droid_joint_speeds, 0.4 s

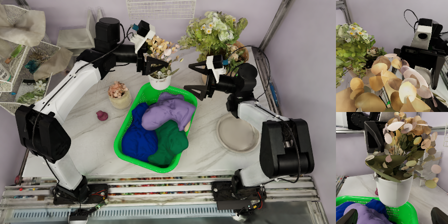R joints 3 88 45 52 -73 9, 347 -117 281, 24 97 3, 97 -24 -1, 91. L joints -24 105 98 -15 59 19, 389 -22 346, 9 -98 -19, -100 -10 3, 76. Camera -99 -29 859, 47 -1 -88, -2 -100 0

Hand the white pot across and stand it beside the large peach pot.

[0.00, 0.00, 0.00, 0.00, 0.00, 0.00, 0.00, 0.00, 0.01, 0.03, -0.04, 0.00, 0.02, 0.22]
